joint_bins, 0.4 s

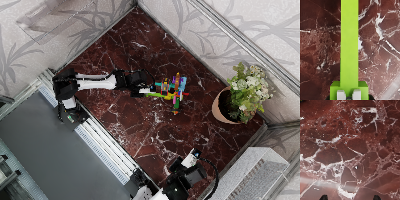R joints -11 62 68 -72 -8 -19, 231 -326 215, 41 6 -91, 16 -99 0, 46. L joints -29 104 66 -25 11 20, 355 74 56, 29 -38 -88, -79 -62 0, 34. Camera 179 -152 1166, 15 15 -98, 71 -70 0

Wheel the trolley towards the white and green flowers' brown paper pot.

128 128 128 128 128 128 124 128 139 144 122 130 133 83
